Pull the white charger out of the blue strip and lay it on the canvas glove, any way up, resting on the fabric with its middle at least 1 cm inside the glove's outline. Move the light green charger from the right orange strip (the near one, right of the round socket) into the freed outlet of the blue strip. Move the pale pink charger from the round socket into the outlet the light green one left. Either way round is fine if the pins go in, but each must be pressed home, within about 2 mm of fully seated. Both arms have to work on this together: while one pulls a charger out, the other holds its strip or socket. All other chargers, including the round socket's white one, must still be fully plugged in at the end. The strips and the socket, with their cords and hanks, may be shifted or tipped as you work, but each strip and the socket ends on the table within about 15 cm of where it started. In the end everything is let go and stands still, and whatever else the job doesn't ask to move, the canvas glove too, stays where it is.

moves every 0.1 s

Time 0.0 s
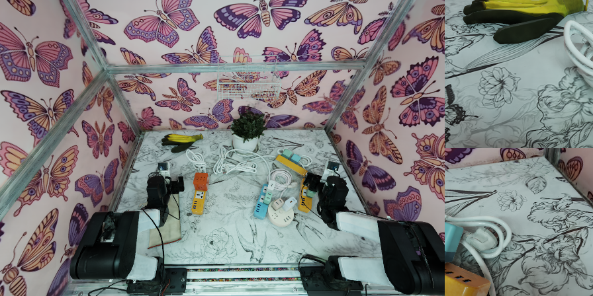C551 R606673357530537588595496470092 L440680359498543590600502502092

R491498495497497496500 L503490500495504501500
R481495490495494491500 L506480501491507502500
R470491485492491486500 L509468503486512503500
R466490481490490482500 L511464504483516504500
R468494477487490479500 L517478498479517504500
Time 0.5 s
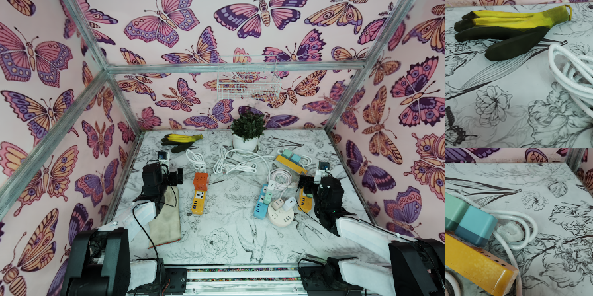C551 R595669353523538589597484482092 L442668363504551586600504493092

R471498476485491477500 L524493490476517504500
R472499477485491476460 L534501486478514503500
R472497478486492476460 L542499488483512503500
R472495479487492477460 L546497491487509502500
R473495478488493477460 L543497494490505502500
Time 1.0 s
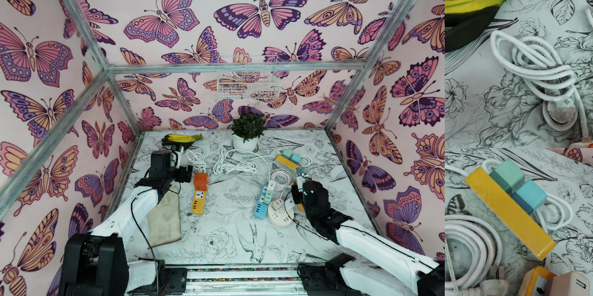C551 R579670345517548586591458505035 L456665360516567572597503475092

R475496477489493477460 L538498498492502502460
R475498476489494477475 L537497500494500502460
R476499477490494477493 L537496502495500502474
R476501478490494477500 L538495502495500501494
R477504478490494478500 L538494503495500501500
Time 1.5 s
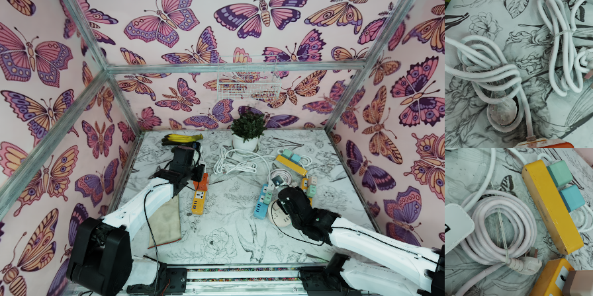C551 R564670337516554582576440525000 L472665360519573566595503469048

R476504478490494478500 L538495503495499501500
R476504479491494479500 L538496503495500502500
R475504479491494479500 L538496502495500502500
R476506479492493479500 L538496501495500502500
R476506480492493479500 L538496500495500502500
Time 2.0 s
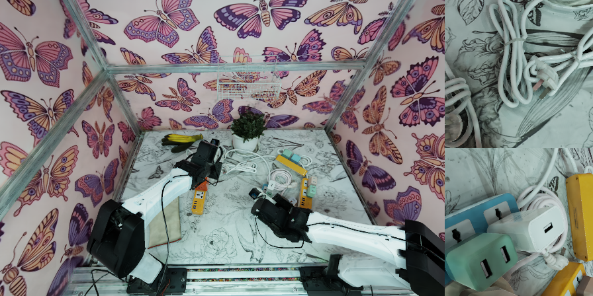C551 R548675327518563576551428547000 L492664360521578559593502464048

R476507480492493478500 L539497498495500502500
R475506481492492478500 L538498497495500502500
R476506481492491478500 L538499495495500502500
R477507481492491478500 L538499493495501502500
R488503486495494484500 L538499492496500502500
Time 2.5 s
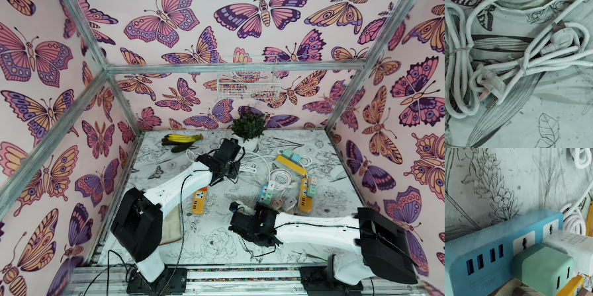C551 R534680320522567571526426562000 L509664358523581554591500459048

R498500492497498489500 L537499491496499502500
R507497496499500493500 L537500489497499502500
R506496498500501495500 L536500488498498502500
R504497499500501497500 L535501486498498502500
R503497499 L535500485498498502500
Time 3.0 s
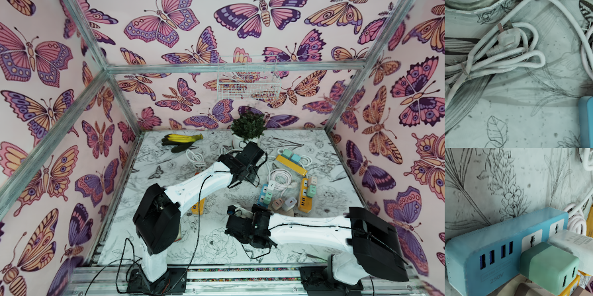C551 R534680318525567570521426563000 L526664353525583550590499457048

R502497500 L535500485498498502500
R501498500 L534501484499498503500
L521501489499497503500
L518502490499497503500
L515501492499497503500
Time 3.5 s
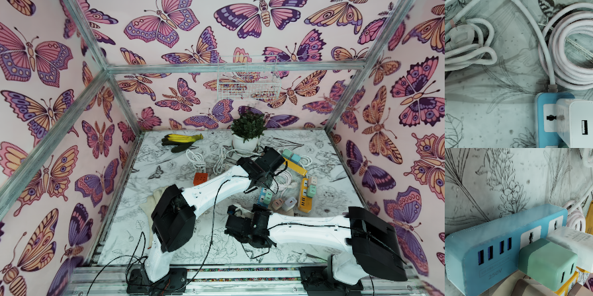C551 R535680318527567569521426564000 L539664347525584548590499456048

L518500493500497502500
L513501493
L511502493500499503500
L508501495500498503500
L509500497
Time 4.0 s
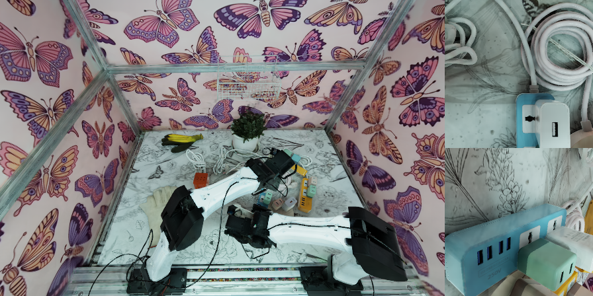C551 R535680318527567570520425563000 L545665345524585547590498456048

L509501496
L508501496
L507502497
L507501497500499503500
L506501497
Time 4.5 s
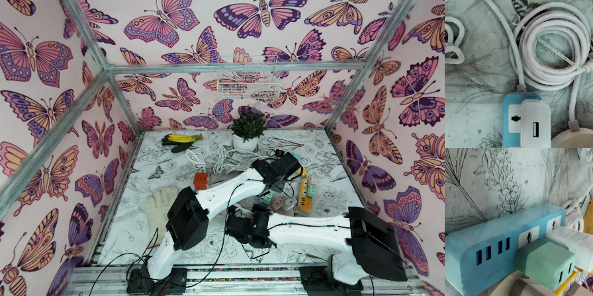C551 R535680318527566570520425563000 L549665343524585547590498457048

L503501498
L500502499
hold
hold
hold
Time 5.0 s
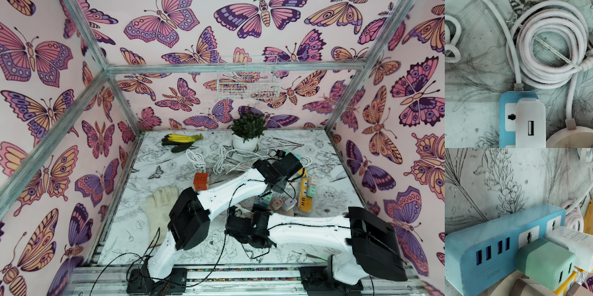C551 R535680318527566570520425563000 L549665343524585546590499457048

hold
hold
hold
hold
hold
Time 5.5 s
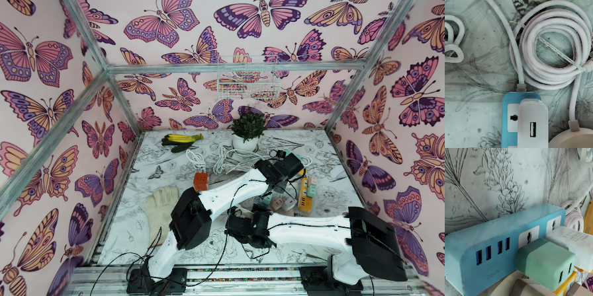C551 R535680318527566570520425563000 L549665343522585547590501457048

hold
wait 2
R506509505 L503509497
R511518509500499500500 L506518495500499499500
R515528512 L508527496500498499500
R516531514 L508534497500497500500
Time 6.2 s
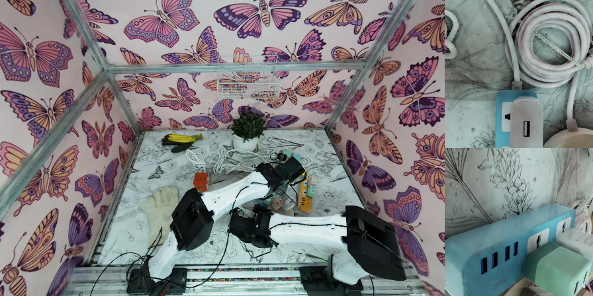C551 R537684319527566570519425563000 L550668341521585548591501458048

R508529513 L508532503
R503530512 L507528507
R501522508 L505523510
R502514505 L505522512
R502509501 L503522513
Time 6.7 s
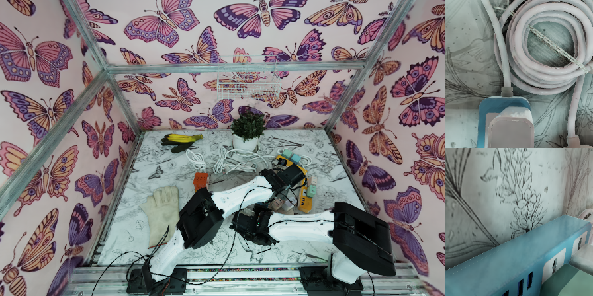C551 R538691324526565572520424562000 L554677342520585548591501459048

R505510499 L503523513
R506510498497499499500 L501516511
R507510497497500498500 L499509509
R507509497496500499500 L498503507
R506509496495500499500 L498501506
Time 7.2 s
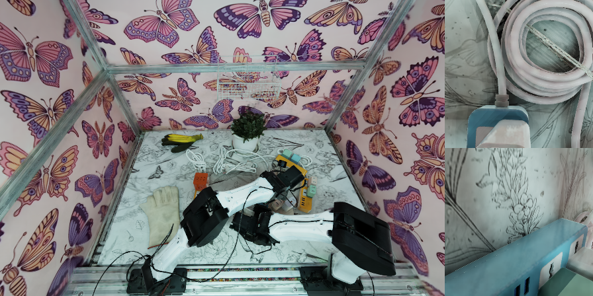C551 R538691325525563573519422560000 L555683344520585548592501460048

R506518490490500499500 L498502505
R506526483486499499500 L497502505
R506534477481499500500 L497502504500501500460
R506542471476498500500 L497502502500501500460
R506542472476498500500 L500501499499501500472
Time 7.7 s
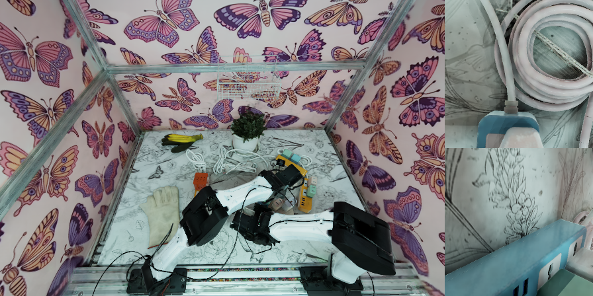C551 R538691325525563574519422560000 L554683346520585549592501461026

R506541472476498500500 L501501498499501499475
R506541472477498500500 L501496498499501499475
R506541472477498500500 L501492498499501499475
R506541472477499500500 L501487498
R506541472477499500500 L501483498
R506541472477499500500 L501473498
R506541472477499500500 L501465498
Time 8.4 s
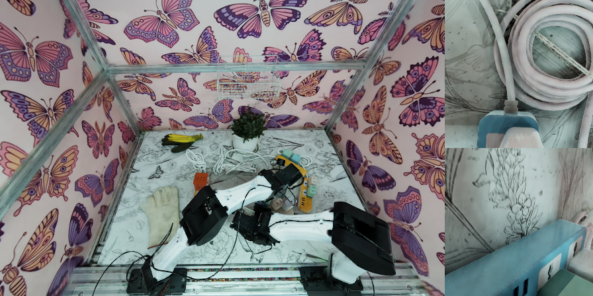C551 R538691325525563574519422560000 L554682346520585548592501460026

R506541472477499500500 L501460498
R506541472477499500500 L501466498
R506541472477499500500 L500472497
R506541472477499500500 L498476496
R506541472477499500500 L499476497
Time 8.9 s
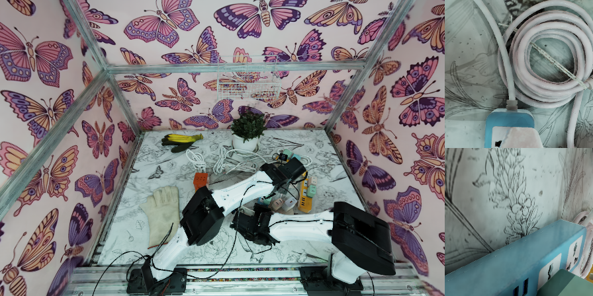C551 R538691325525563574519422560000 L555675346520585548592500460026

R506541472477499500500 L500476497
R506541472477499500500 L500478497
R506541472477499500500 L500480497
R506541472477499500500 L501480497
R506541472477499500500 L501482498
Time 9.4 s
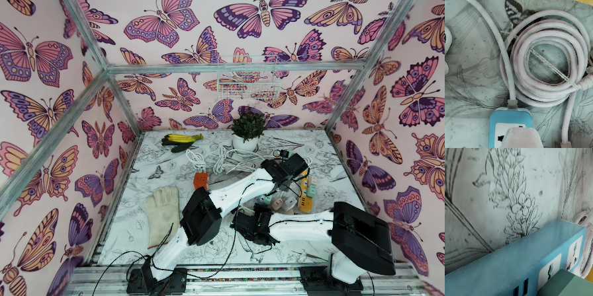C551 R538691325525563574519422560000 L555668346521585548592500460026

R506541472477499500500 L501487497
R506541472477499500500 L500492497
R506541472477499500500 L500494497
R506541472477499500500 L501494498
R506541472477499500500 L502493498
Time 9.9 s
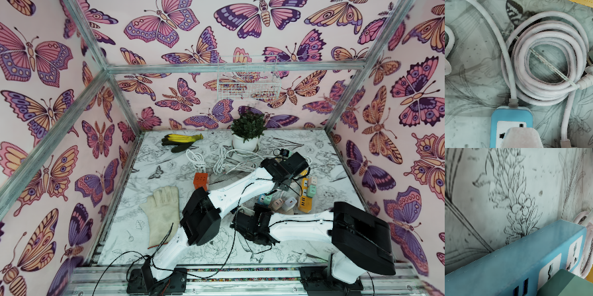C551 R538691325525563574519422560000 L554667346521585548592500460026

R506541472477499500500 L502493498
R506541472477499500500 L502494498
R506541472477499500500 L501498499
R506541472477499500500
R506541472477499500500
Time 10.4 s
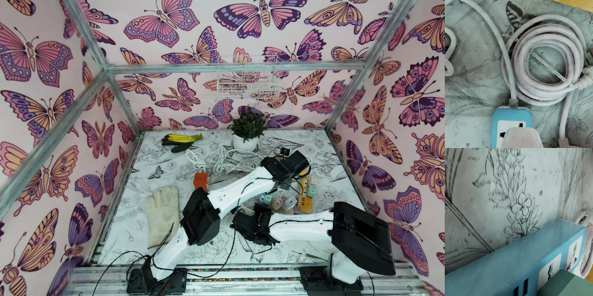C551 R538691325525563574519422560000 L554666346521585548592500460026

R506541472477499500500
R506541472477499500500
R506541472477499500500
R506541472477499500500
R506527477481499500500 L492495500499500500490
R505512483486499500500 L484491500498500501490
R504510484487499500500 L483491499
R504496489491500500500 L473484500498501502490
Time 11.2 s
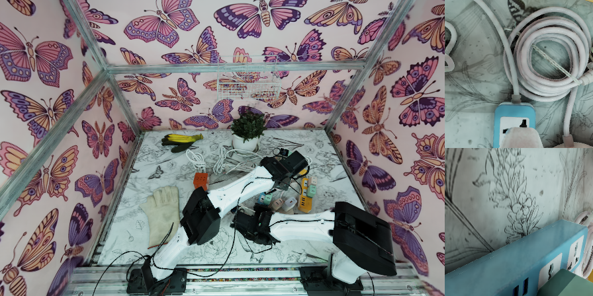C551 R538691325525564573520423561000 L553667346519587546592501460026

R504482495496500499500 L465474500498501501490
R503480497498500499500 L469469499
R499468492 L467465499499501499490
R494456488 L465467498498501500490
R492458490502501503500 L470477496497501501490
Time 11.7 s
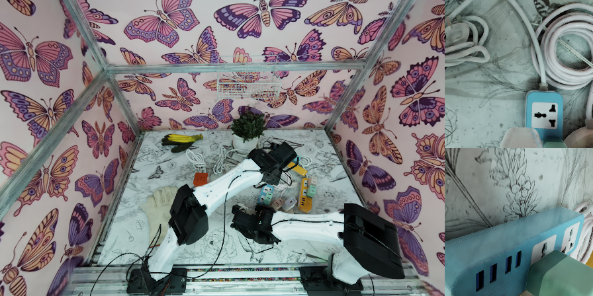C551 R539686322526567570517426565000 L542660347518588543592501460026

R493455485503501503500 L465479496496501502490
R497456482 L462479494496502502490
R499462485 L468482492497502502490
R500470491502502502500 L464480492497502501490
R504479497502502502500 L462481491497502501490
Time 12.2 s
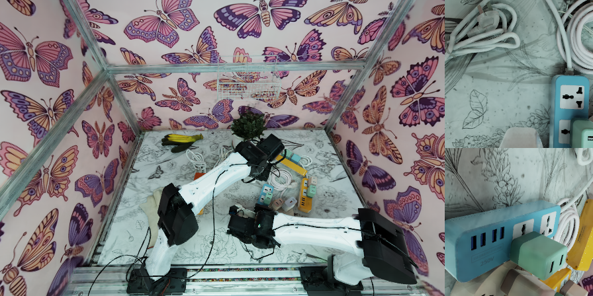C551 R537677317526567569517426565000 L531656347516591539591501459026

R503484498502502502500 L454485488493502502490
R500484499503501503500 L450486488492502503490
R499484500503501504500 L450490485490502504490
R498484500503501504500 L451495481488503505490
R504482504502506506500 L452500478488504506490
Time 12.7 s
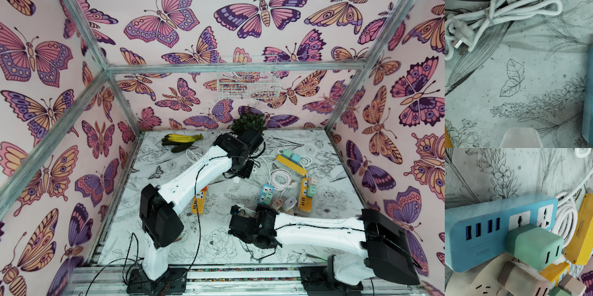C551 R537675317527567569519426564000 L514653346512595529592501460026

R510483507500510508500 L452503476487504506490
R520485511497516510500 L452505475488504505490
R527488512495520511500 L454504475488503504490
R529489512493522512500 L454505475489503504490
R527490510493521512500 L456506475489503504490
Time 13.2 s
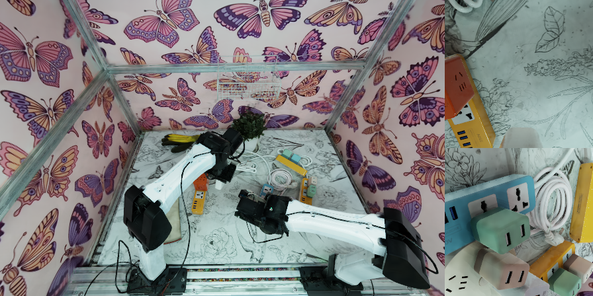C551 R544669321531572563539430560000 L499657341506599516591501459026

R527492508492521512500 L456507475488504504490
R527493507492521513500 L456508475488504505490
R527495506492521513500 L456508475488504505490
R527496505492521514500 L456509473488504505490
R526498504492521514540 L456508473487504504490
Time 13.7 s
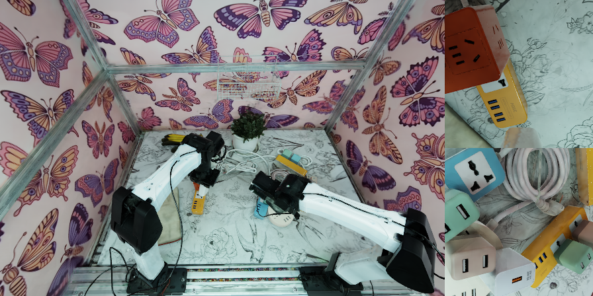C551 R557664327535582545568445548007 L481663336498600501590502457026

R525500503492521514540 L455508473487504504490
R525501503492521514534 L455508474487503504490
R525503503493521514510 L456509473487504505490
R525503504493521515505 L457509473487504505490
R523503505493520515500 L457509473487504505490
